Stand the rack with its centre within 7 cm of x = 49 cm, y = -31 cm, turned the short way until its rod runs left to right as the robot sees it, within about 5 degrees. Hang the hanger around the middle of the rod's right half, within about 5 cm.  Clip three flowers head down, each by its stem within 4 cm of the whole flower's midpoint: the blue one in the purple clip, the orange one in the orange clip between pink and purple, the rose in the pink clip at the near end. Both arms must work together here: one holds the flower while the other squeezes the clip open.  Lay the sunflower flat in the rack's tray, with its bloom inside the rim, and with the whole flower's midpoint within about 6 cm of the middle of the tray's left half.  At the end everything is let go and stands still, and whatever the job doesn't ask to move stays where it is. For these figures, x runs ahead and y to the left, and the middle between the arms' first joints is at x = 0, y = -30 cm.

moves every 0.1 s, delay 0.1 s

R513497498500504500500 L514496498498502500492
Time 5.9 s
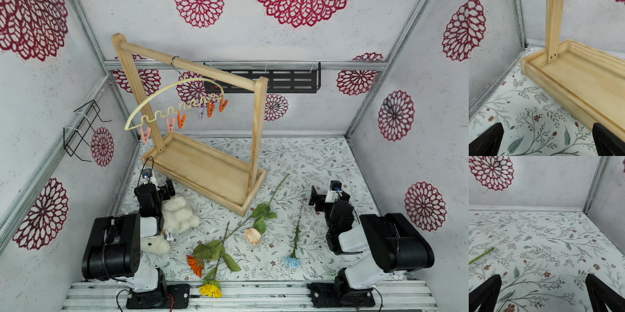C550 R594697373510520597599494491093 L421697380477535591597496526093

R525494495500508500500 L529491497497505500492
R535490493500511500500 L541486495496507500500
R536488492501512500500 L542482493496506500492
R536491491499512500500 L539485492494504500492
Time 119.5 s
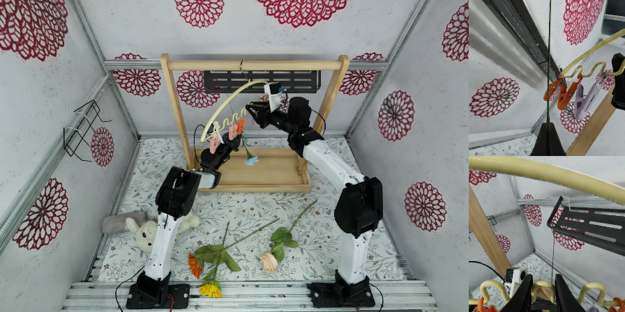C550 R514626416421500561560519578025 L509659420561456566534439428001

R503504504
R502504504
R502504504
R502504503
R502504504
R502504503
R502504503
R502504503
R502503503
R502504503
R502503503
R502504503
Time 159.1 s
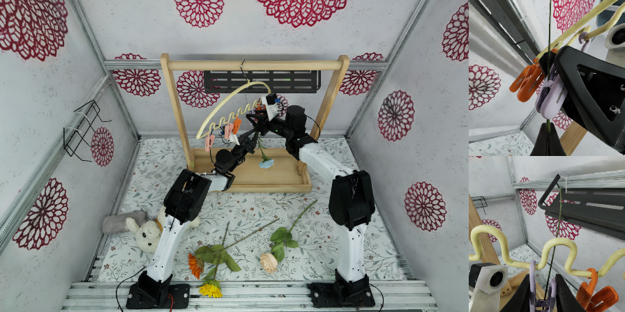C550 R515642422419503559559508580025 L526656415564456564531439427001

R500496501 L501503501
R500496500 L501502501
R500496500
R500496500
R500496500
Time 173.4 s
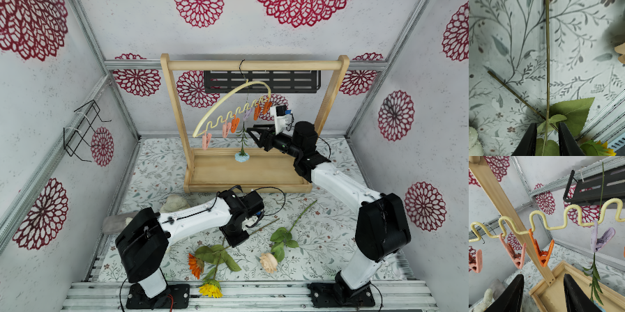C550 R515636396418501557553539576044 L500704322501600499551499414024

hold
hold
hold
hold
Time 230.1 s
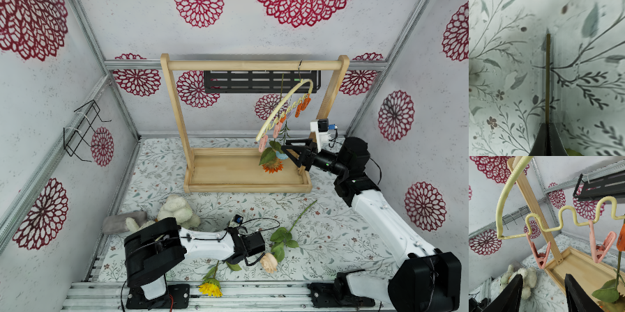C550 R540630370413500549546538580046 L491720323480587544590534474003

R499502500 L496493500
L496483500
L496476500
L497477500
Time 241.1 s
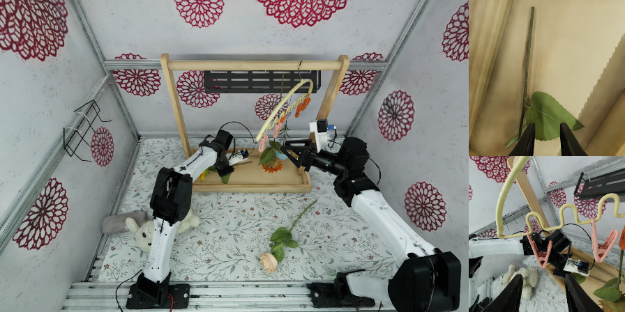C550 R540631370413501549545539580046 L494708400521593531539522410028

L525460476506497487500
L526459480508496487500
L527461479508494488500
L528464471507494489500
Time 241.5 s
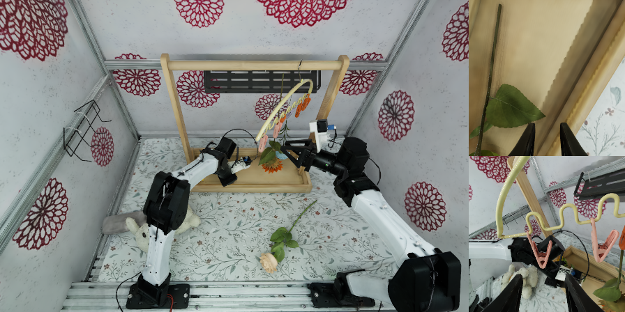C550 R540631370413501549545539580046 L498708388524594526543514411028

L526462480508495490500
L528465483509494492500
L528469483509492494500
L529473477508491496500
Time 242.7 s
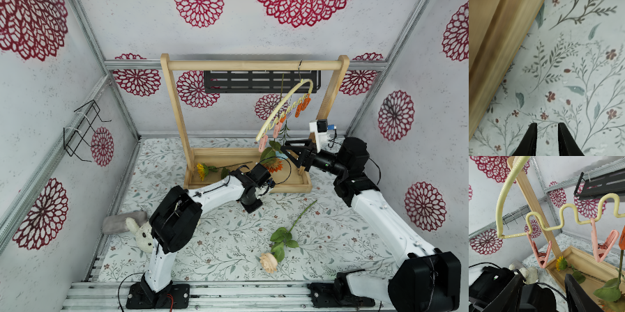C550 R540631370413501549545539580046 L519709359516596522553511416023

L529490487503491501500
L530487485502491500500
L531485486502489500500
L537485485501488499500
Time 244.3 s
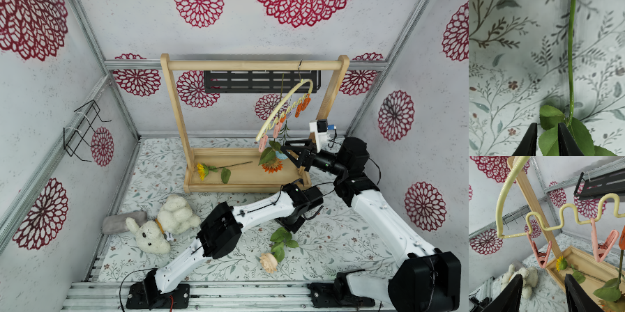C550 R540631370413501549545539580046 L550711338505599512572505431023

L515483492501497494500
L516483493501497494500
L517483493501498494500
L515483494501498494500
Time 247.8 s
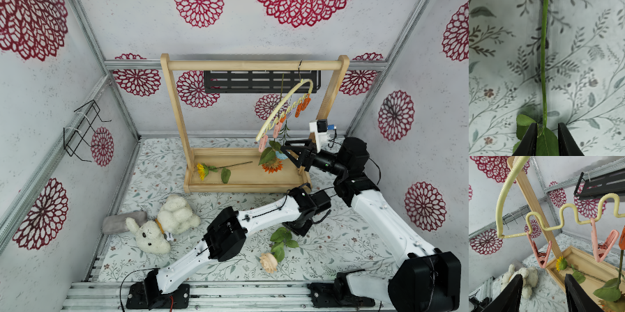C550 R540631370413501549545539580046 L558713335510599511575500434023

L502525507
L500524507
L498520506
L497516505499498502500
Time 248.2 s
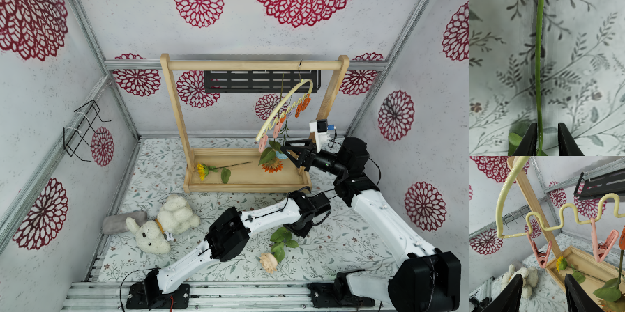C550 R540631370413501549545539580046 L560718336511599511576499435023

L496513505499498502478
L496511504499498502478
L497508505500498501493
L497507505
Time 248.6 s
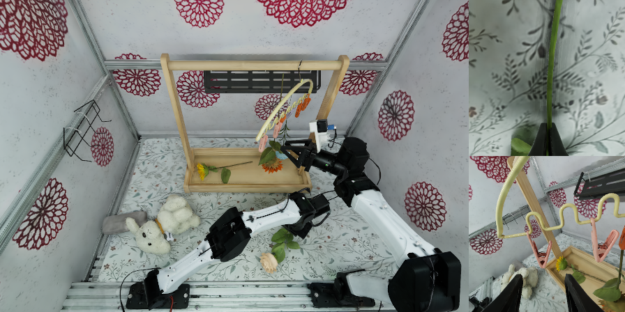C550 R540631370413501549545539580046 L560720336510599511576499435004

L497507504
L497507504
L494497501
L490487499
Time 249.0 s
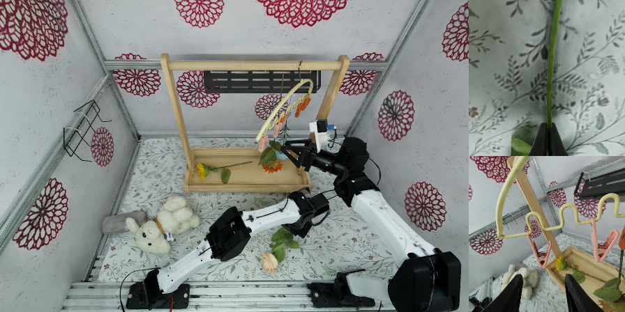C550 R540631370413501549545539580046 L559720336510599511577499436004

L487477496
L484468494
L484458493
L485448491
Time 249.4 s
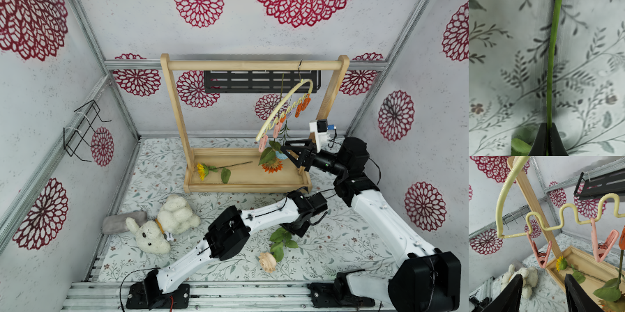C550 R540631370413501549545539580046 L557720337508599510577500436004

L490449492
L494457494502501497498
L496467495
L496474495
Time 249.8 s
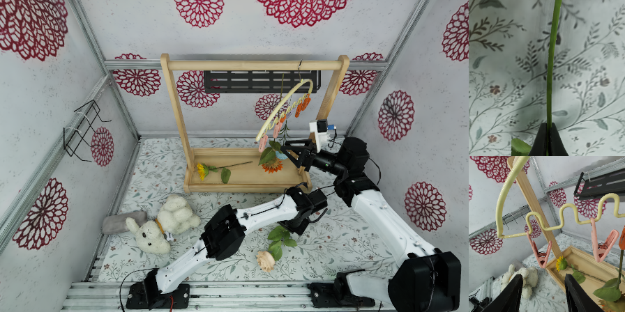C550 R540631370413501549545539580046 L555713336508599510577500437004

L497474496
L498474496
L499476496
L500481497
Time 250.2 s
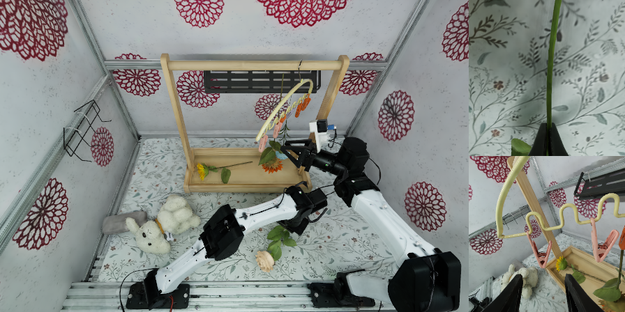C550 R540631370413501549545539580046 L554711335508599510577500437004

L501490498
L501498498
L501503499
L501504499
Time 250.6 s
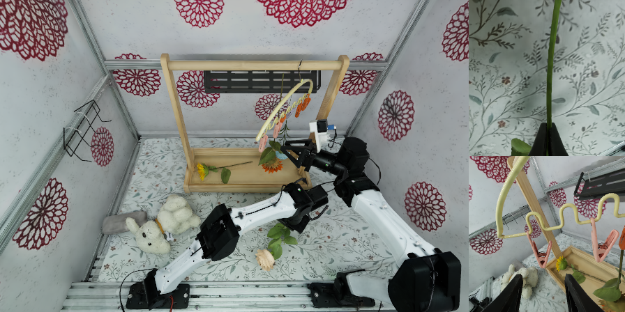C550 R540631370413501549545539580046 L554706335510599512577500437004

L501504500
L501503500
L501504500
L501504500
L501503500
L501503500
L501503500
L501503500
L501503500
L500503500
L500503500
L500503500
L500503500
L497496502503496495498
L494489503507493489498
L491479506511490483498
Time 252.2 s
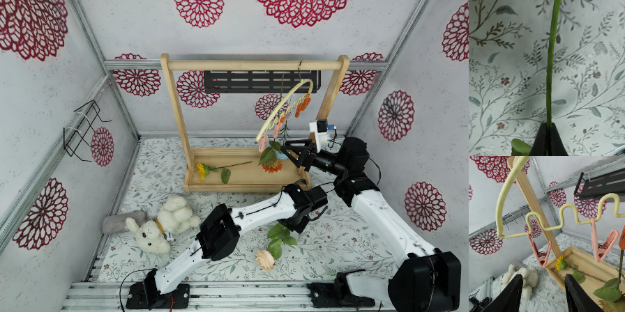C550 R540631370413501549545539580046 L552709335509599512578500437004

L498457512515489475498
L505446519518489468498
L504448522518489467498
L497456523516489468498
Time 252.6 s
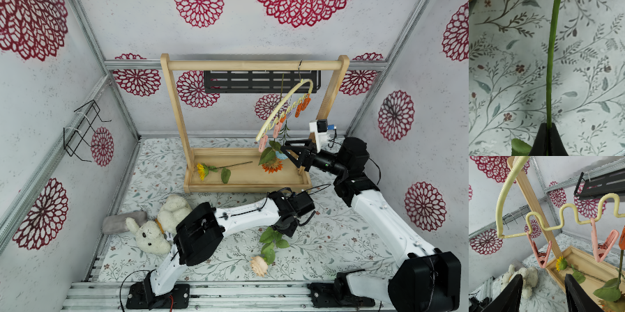C550 R540631370413501549545539580046 L545705334521595523582495444004

L493460528515488469498
L489459532515489469498
L489455533516490468498
L488452532517492467498
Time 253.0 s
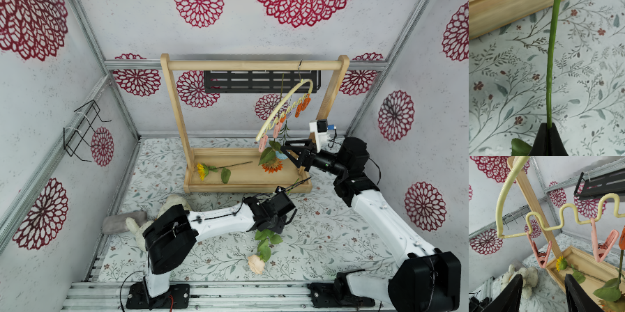C550 R540631370413501549545539580046 L538700339538585535585482451004

L487451532517493467498
L486449533517494467498
L486448533517496467498
L487445532518498467498
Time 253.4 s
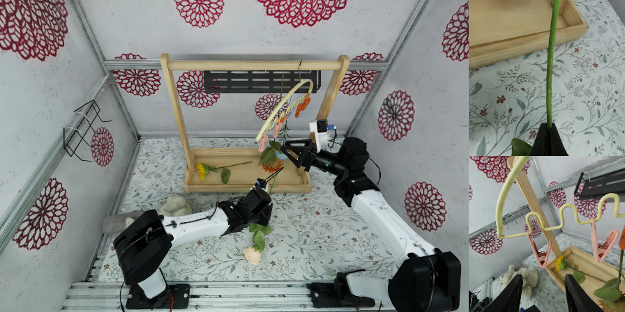C550 R540631370413501549545539580046 L530694347552570550584468456004

L488443530519500467498
L491440529521502468498
L492437527523503468498
L494433526524504469498
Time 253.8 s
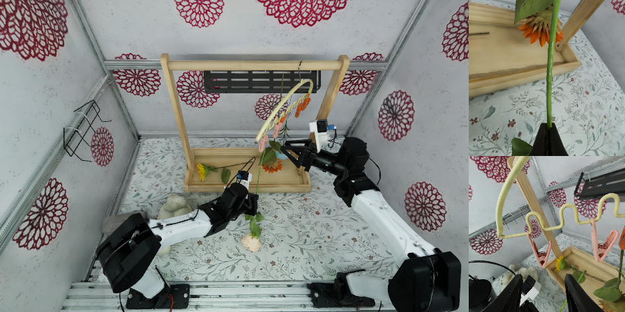C550 R540631370413501549545539580046 L522687357563549560578454457004

L495430524526504470498
L498426522527504471498
L499429519527504473498
R493500502501499500500 L502436516526504476498
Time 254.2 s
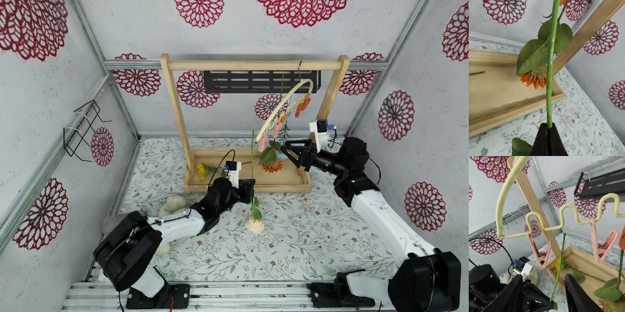C550 R540631370413501549545539580046 L520674367570521568566445448004

R487501504 L502443512523503479498
R484501505 L503446509521503481498
R490498506 L502452504517503485498
R494493507503502500500 L501452503516503486498
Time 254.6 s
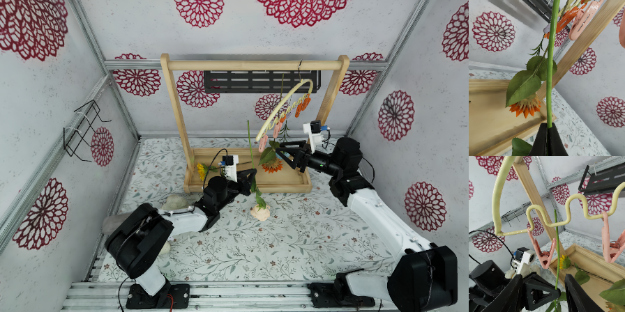C550 R536633370411502546543540581046 L521666372572501569558445440004

R496490507504502500500 L501455502515502487498
R495489507504502500500 L501459503514502488498
R495490506504502501500 L501463503513502490498
R496491506504502501500 L500466502512502491498
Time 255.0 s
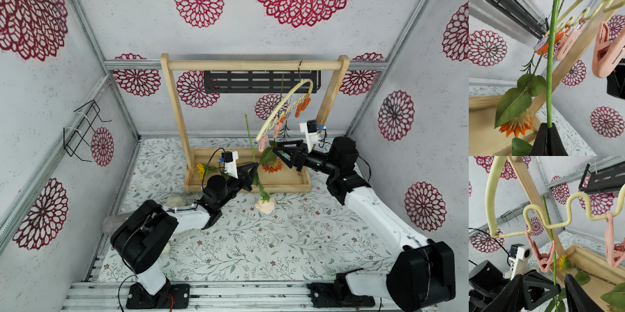C550 R534633371411502546543540581046 L522660373572489569554445435004

R496491506504502501500 L499466502512501491498
R496491506503502501500 L499468501511501491498
R496491506503502501500 L498469501511501492498
R497490505503501501500 L498472500509501493498
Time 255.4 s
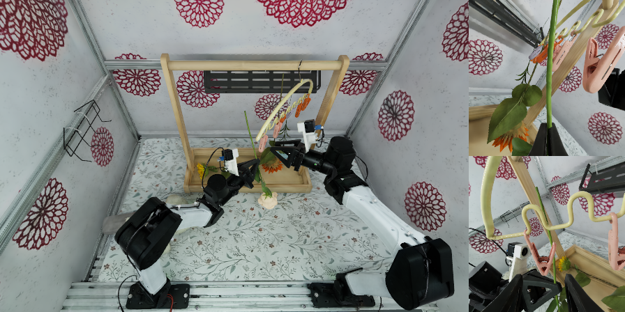C550 R532634372411502546543540581046 L523656375571482568551447433004

R499489504503501501500 L497475499508501494498
R500489503503501501500 L496478499507501495498
R500490503503501501500 L496480499507501495498
R500490503503501501500 L497480499506501495498
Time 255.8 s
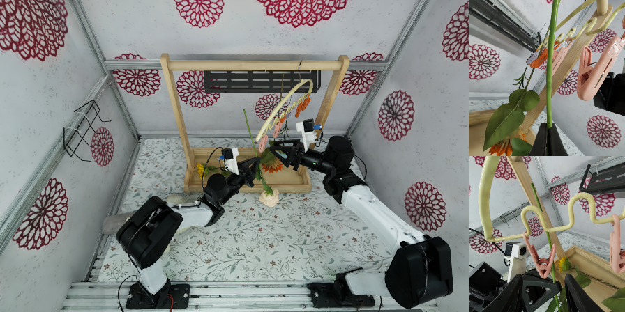C550 R532633372411502546543539581046 L523654375571479568550447432003

R500492502 L497481499506501496498
R500495502 L497483499505501496498
L499488498504502498498
L500493497502502499498
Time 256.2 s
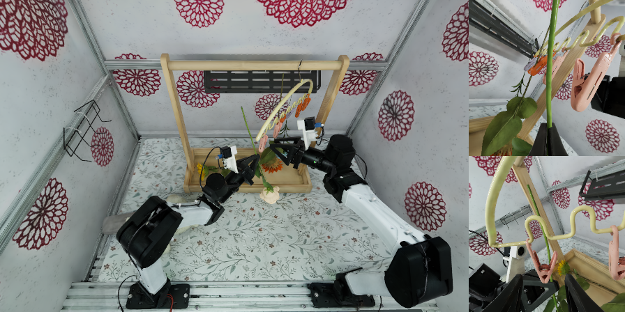C550 R532631373412500547544537582046 L522651375570475567549448430003

L501497498
L501499498
L500499499
hold
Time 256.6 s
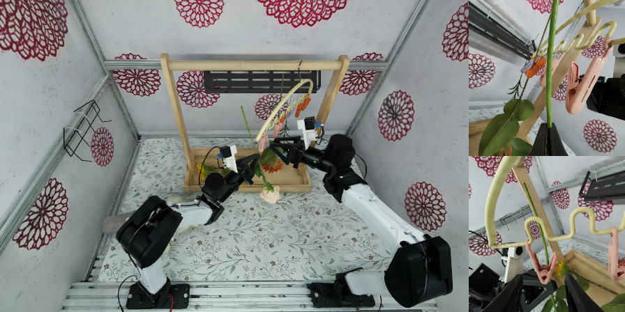C550 R532631373412500547544537582046 L522650375571473566547449428003

hold
R497500502 L502499498
R494500504500501499500 L504499497
R490500506 L506499496
R488500508 L508498495
R488502508 L507499496
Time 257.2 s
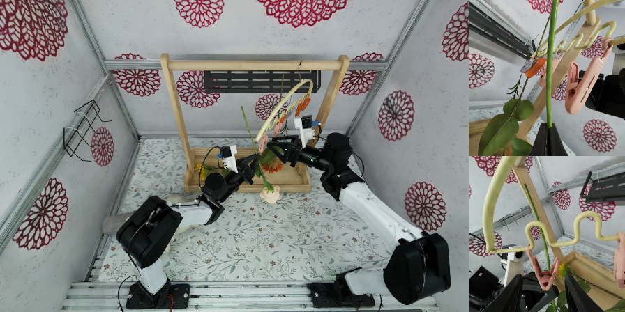C550 R529630374412500547544537582046 L523650375571473565547449428003

R490504508 L506500497
R492504507 L503501499
R495503505
R496501505 L502501500
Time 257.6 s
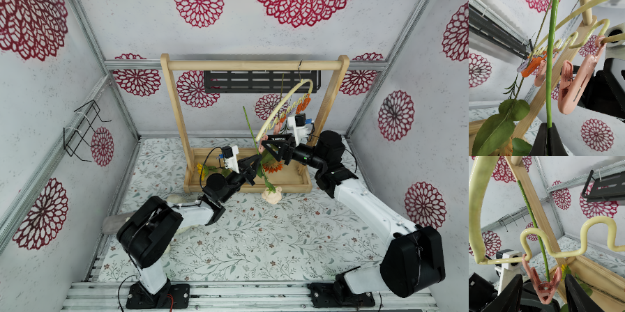C550 R525631376412500547544537582046 L524649374572473564546449427003

R495501504 L502501500
R493501505 L502501500
R493502505 L501502500
R496503504
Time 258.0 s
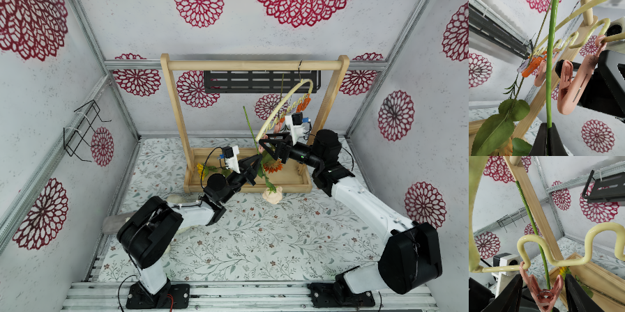C550 R523630377412500547544537582046 L524649374571473565547449428003

R499502503
hold
hold
hold
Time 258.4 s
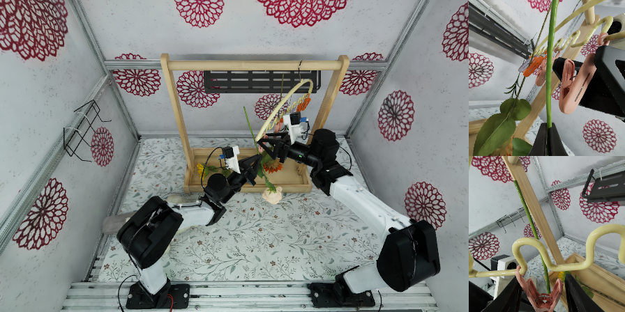C550 R522631378412500548544538581046 L524649374571474566548449428003

hold
R500502499500500500491
R499502498500500500491
R498501497505500497487
R499502497509500495491
R499502496513500493488
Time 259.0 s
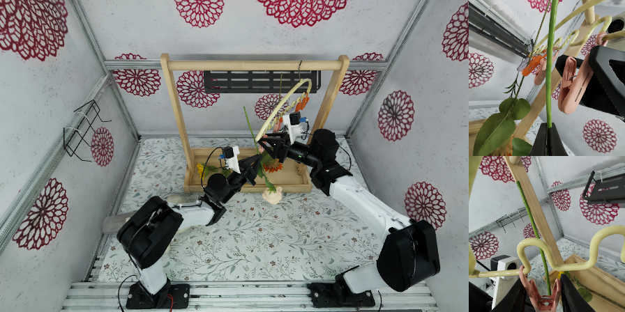C550 R522630378412500548545535582034 L524649374571474566548449428003

R499502495515500491492
R499502495517500490489
R500503495518500489492
R500503495513500492494
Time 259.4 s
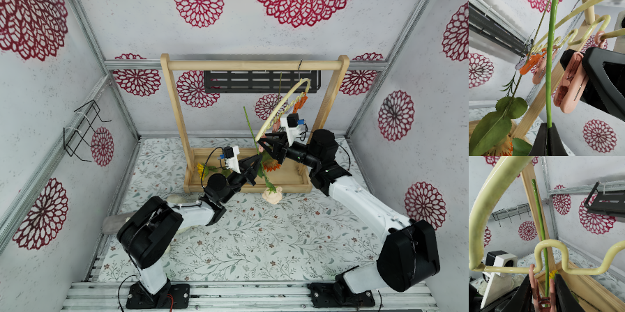C550 R521630378412499548547517587022 L524649374571474566548449428003

R501504495506500495500
R501504495502500497500
R501503495
R501503494
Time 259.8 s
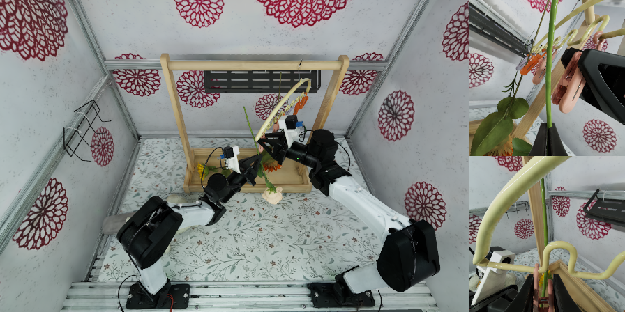C550 R521630378412500548548508587020 L524649374571474566548449428003

R501503494
R501502494
R500502494
R500502496
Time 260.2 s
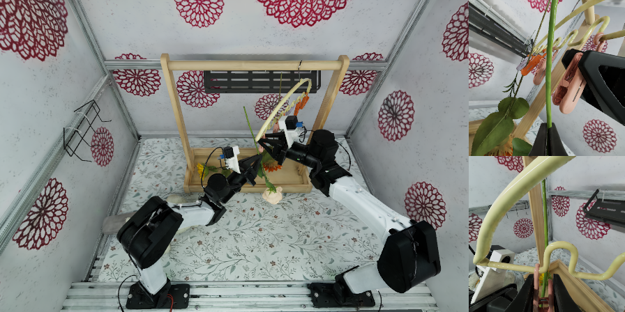C550 R521630377412500548548507587020 L524649374571474566548449428003

R500503498
R499503499
R499503499
R499503499
